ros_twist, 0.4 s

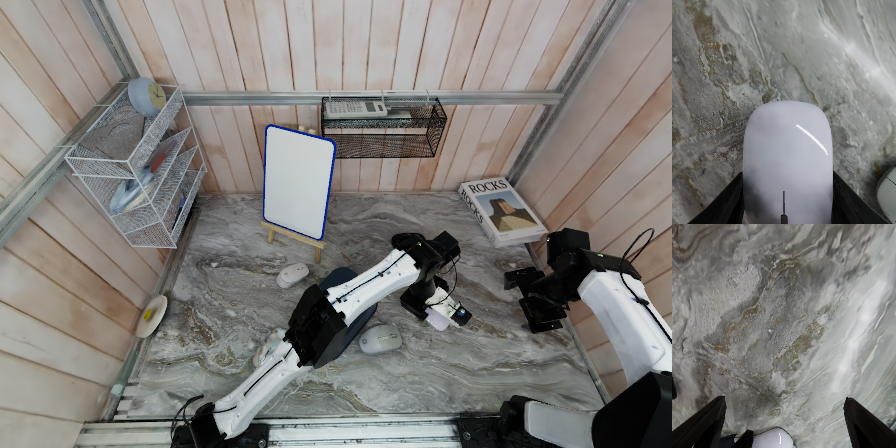R 240 -372 134, 18 0 -98, -97 -16 -18, 84. L 265 -182 69, -13 -34 -93, -67 72 -17, 55. Camera -48 62 800, 63 -1 -77, -2 -100 0

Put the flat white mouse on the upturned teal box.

right_twist: {linear: {x: 0.000, y: 0.000, z: 0.000}, angular: {x: 0.00, y: 0.00, z: 0.00}}
right_gripper: {position: 0.084}
left_twist: {linear: {x: -0.012, y: 0.153, z: 0.103}, angular: {x: 0.10, y: 0.08, z: 1.42}}
left_gripper: {position: 0.045}
